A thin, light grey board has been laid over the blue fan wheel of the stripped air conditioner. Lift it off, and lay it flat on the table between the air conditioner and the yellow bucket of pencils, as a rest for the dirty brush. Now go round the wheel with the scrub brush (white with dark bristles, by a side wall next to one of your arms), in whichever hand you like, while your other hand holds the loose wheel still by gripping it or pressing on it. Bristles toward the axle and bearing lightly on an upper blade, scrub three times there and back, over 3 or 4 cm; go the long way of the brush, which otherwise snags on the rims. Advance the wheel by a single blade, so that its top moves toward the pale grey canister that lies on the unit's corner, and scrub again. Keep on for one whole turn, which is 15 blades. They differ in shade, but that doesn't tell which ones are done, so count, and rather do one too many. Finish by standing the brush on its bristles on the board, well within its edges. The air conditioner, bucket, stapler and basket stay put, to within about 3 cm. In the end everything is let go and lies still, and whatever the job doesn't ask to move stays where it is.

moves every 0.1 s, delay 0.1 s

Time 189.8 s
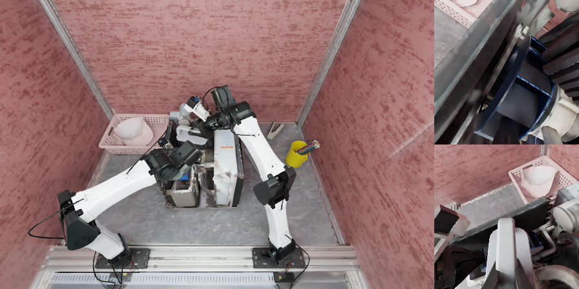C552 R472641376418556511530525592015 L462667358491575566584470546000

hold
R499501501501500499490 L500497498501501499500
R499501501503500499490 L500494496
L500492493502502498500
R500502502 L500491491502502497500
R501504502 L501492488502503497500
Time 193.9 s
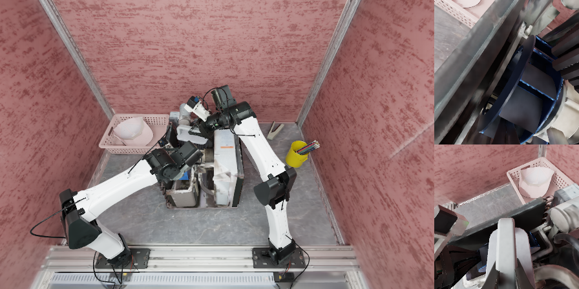C552 R472642376419557513531523592015 L462668358489576565584473546000

R499516497 L503508505
R489507501 L503508505
R479507505 L503508505
R471507508 L503508505
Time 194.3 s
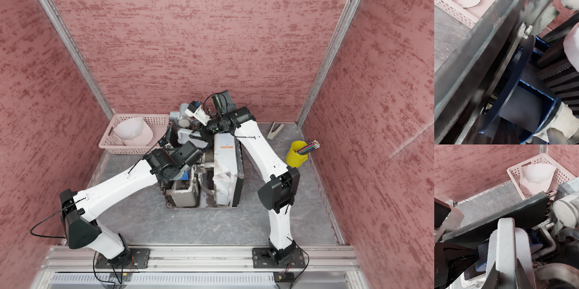C552 R471645374418556512529523593015 L462668358489576565584473546000

R467509514 L503508505
R488512512498502499490 L503508505
R510513507497503498490 L503508505
R526512501496504497490 L503508505
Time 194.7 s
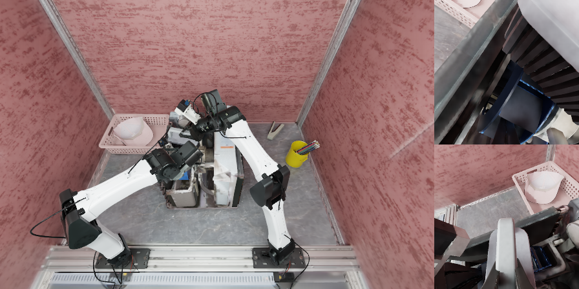C552 R463645375417554510526523594015 L462668358489576565584473546000

R534506498498503498490 L503508505
R519506501498503498490 L503508505
R498508506 L503508505
R480509509 L503508505
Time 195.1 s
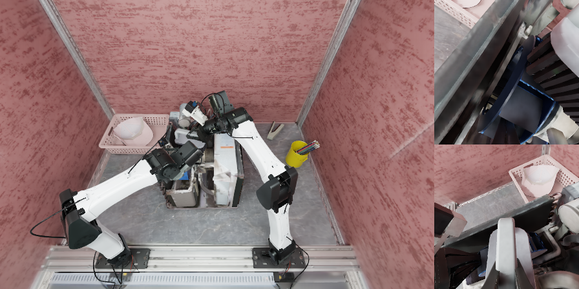C552 R470645375418555512529524592015 L462668358489576565584473546000

R472509512 L503508505
R488513509497501498490 L503508505
R509515504496502497490 L503508505
R527515500496503496490 L503508505
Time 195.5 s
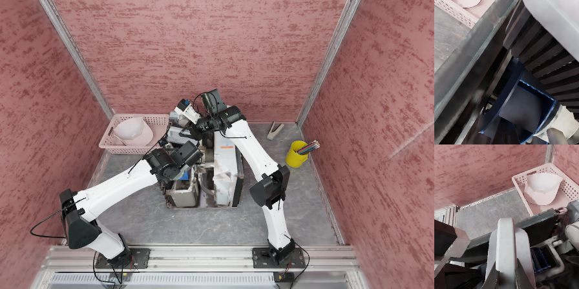C552 R463644376416554511526522594015 L462668358489576565584473546000

R535510497497503497490 L503508505
R519506500498503498490 L503508505
R498507505 L503508505
R480509509 L503508505
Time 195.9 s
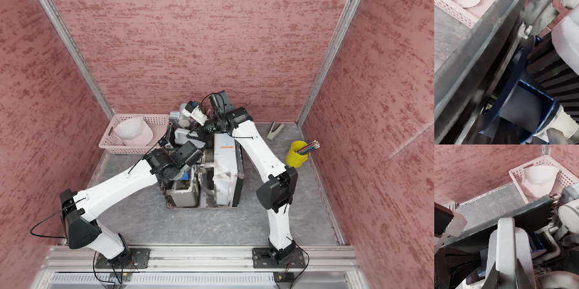C552 R470645375418555512529524593015 L462668358489576565584473546000

R472510512 L503508505
R489514508497502498490 L503508505
R510516504496503497490 L503508505
R526514500496503497490 L503508505
